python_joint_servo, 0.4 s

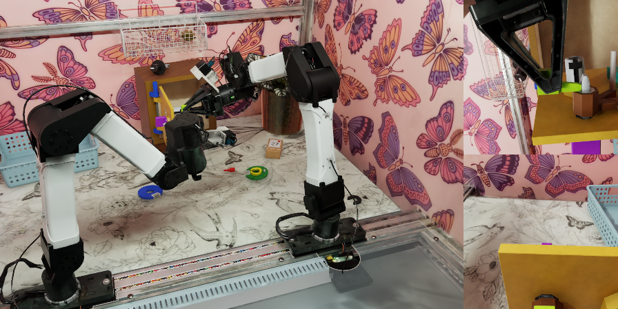R joints 14 106 80 -26 -73 -51, 362 -50 240, -6 98 -21, 100 6 1, 9. L joints -72 98 45 58 -65 103, 267 -24 244, 99 -11 3, 4 13 -99, 47. Camera -685 148 715, 82 -26 -51, -30 -95 0
right.servo_j([0.239, 1.845, 1.394, -0.456, -1.282, -0.890])
right.gripper.move(0.009)
left.servo_j([-1.262, 1.712, 0.788, 1.017, -1.143, 1.801])
left.gripper.move(0.047)

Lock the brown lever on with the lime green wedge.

right.servo_j([0.237, 1.847, 1.398, -0.448, -1.289, -0.893])
right.gripper.move(0.000)
left.gripper.move(0.048)
